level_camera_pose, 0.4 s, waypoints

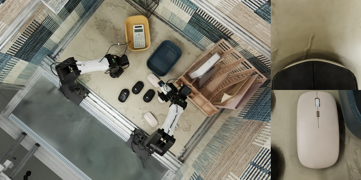R 159 1103 75, -39 79 48, 73 -5 68, 70. L -160 1167 201, -2 100 -3, 77 0 -64, 61. Camera 1187, -2 100 6, 100 2 0
R540776269461579548573495568070 L460792300498600497577500436061

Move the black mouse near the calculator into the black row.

R540776269461579548573495568069 L458792300496600499578503437074
